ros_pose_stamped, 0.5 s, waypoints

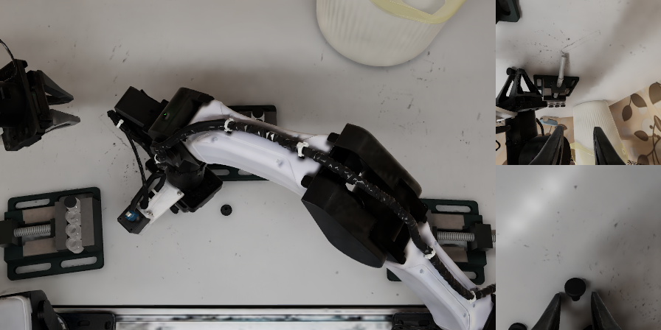R 211 115 15, -17 16 -97, 69 73 0, 28. L 297 259 168, 30 -51 -81, 94 31 16, 28. Camera -34 3 878, 33 1 -94, 0 -100 -1
right_pose: {position: {x: 0.2113, y: 0.1149, z: 0.0151}, orientation: {x: -0.368, y: -0.922, z: -0.042, w: 0.110}}
right_gripper: {position: 0.0280}
left_pose: {position: {x: 0.2973, y: 0.2592, z: 0.1678}, orientation: {x: 0.576, y: 0.756, z: -0.116, w: 0.289}}
left_gripper: {position: 0.0279}

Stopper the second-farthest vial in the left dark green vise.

right_pose: {position: {x: 0.2103, y: 0.1157, z: 0.0151}, orientation: {x: -0.367, y: -0.923, z: -0.042, w: 0.110}}
right_gripper: {position: 0.0000}
left_pose: {position: {x: 0.2973, y: 0.2594, z: 0.1678}, orientation: {x: 0.577, y: 0.756, z: -0.115, w: 0.289}}
left_gripper: {position: 0.0284}
